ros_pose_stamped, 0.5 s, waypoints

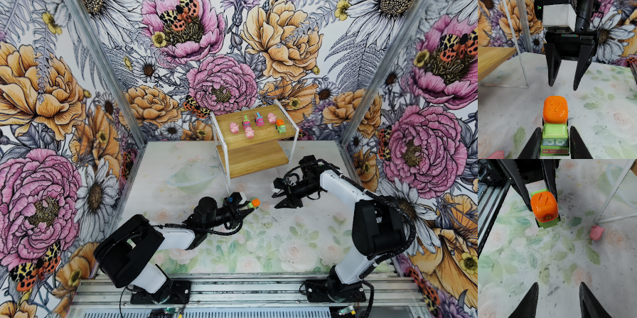R 288 -116 141, -8 76 -65, 100 8 -2, 44. L 256 -6 158, 40 -90 -18, -91 -40 -2, 25. Camera -126 42 893, 64 -1 -77, -1 -100 1
right_pose: {position: {x: 0.2879, y: -0.1162, z: 0.1413}, orientation: {x: -0.620, y: -0.663, z: -0.277, w: 0.316}}
right_gripper: {position: 0.0441}
left_pose: {position: {x: 0.2557, y: -0.0062, z: 0.1582}, orientation: {x: 0.639, y: -0.424, z: 0.542, w: 0.344}}
left_gripper: {position: 0.0255}

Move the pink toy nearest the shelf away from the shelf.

right_pose: {position: {x: 0.3625, y: -0.0286, z: 0.0515}, orientation: {x: -0.699, y: -0.504, z: -0.410, w: 0.300}}
right_gripper: {position: 0.0488}
left_pose: {position: {x: 0.3122, y: 0.1128, z: 0.2160}, orientation: {x: 0.749, y: -0.194, z: 0.614, w: 0.157}}
left_gripper: {position: 0.0210}
